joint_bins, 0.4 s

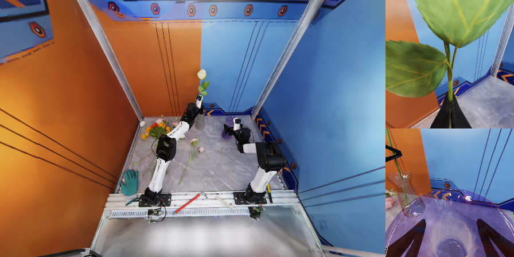R joints 2 106 45 56 -13 0, 497 -250 167, 96 26 -7, 26 -97 0, 93. L joints -27 138 122 15 2 5, 625 -24 285, 87 -49 0, -49 -87 -9, 3. Camera -133 59 878, 64 -1 -77, -2 -100 -1

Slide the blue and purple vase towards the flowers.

128 128 128 128 128 128 255 128 131 128 126 128 128 0
